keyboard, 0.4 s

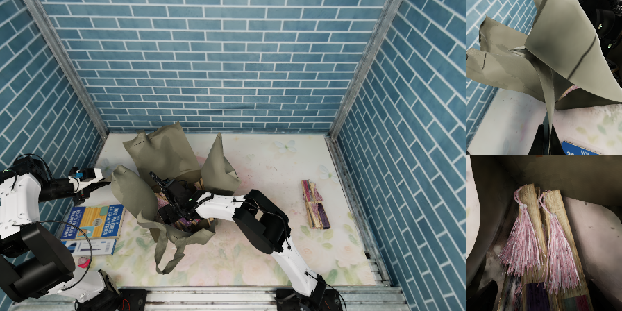R -222 856 440, -49 80 35, 73 16 67, 90. L -390 640 422, 70 50 52, 33 41 -85, 5. Camera 880, 1 77 64, 100 -1 0

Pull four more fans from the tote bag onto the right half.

R> a1 r3 s1 L> x2
